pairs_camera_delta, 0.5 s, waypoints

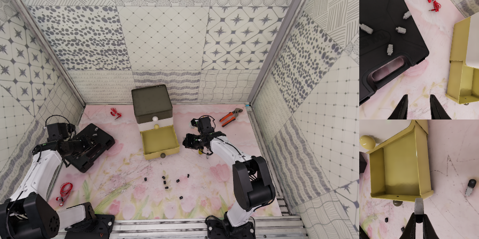R 29 124 905, -55 20 81, 83 22 51, 11. L -423 122 844, 18 4 98, 81 -58 -12, 31. Camera 908, 1 -61 -79

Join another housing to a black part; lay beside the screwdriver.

R: position x=+33 y=+47 z=+40 rotation rx=-21.5 ry=+26.1 rz=-8.3 grip=-11 | L: position x=-101 y=+46 z=+21 rotation rx=-33.8 ry=-16.1 rz=-15.0 grip=+1
